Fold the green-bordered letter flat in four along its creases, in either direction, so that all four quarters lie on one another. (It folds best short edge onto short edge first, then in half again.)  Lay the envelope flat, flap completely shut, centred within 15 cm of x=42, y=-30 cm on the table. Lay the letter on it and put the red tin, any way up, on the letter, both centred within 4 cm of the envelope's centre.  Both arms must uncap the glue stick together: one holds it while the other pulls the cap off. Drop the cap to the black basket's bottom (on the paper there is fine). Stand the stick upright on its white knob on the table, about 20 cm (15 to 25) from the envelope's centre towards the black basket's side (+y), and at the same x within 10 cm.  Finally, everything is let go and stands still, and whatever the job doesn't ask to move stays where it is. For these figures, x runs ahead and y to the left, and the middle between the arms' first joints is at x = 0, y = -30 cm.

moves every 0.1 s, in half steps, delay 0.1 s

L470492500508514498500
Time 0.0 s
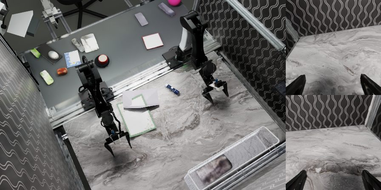C563 R473823337544527414410507456093 L609820410547531417412513455092

L442486502515528497500
L416482503521540496500
L402486503524546493500
L427508503524534498500
L428518506529534498500
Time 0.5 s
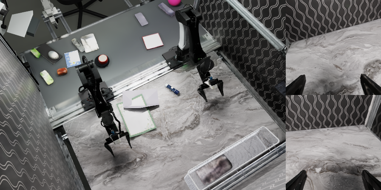C563 R473823337544527414410507456093 L598816410533535412406517471092

L424514505527538497500
L408496501526546494490
L402486498524548493490
L401490502527548492489
L400498506529548493494
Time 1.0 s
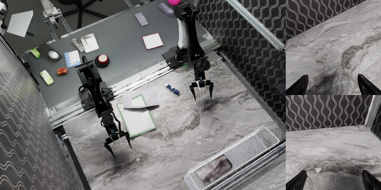C563 R473823337544527414410507456093 L582818411512548413402522499082

L400504511529548493491
L402502512529548493494
L404500513529548493491
L404496513529548493494
L403502514529548493491
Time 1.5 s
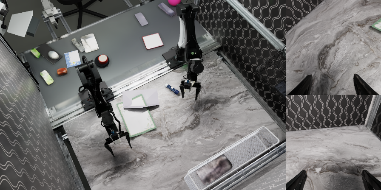C563 R473823337544527414410507456093 L562817411488562422408523532068

L403508517531548494494
L404510520531546494491
L407508519531546494493
L405506518531546494491
L407506519531548494494
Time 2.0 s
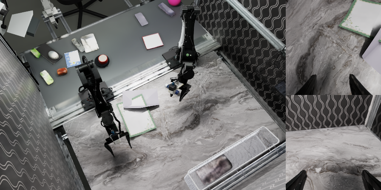C563 R473823337544527414410507456093 L543818412470574440423519561054

L406506521531548494494
L407506523531548494500
L407508526531548494500
L408508529531548494500
L440506529525534496500
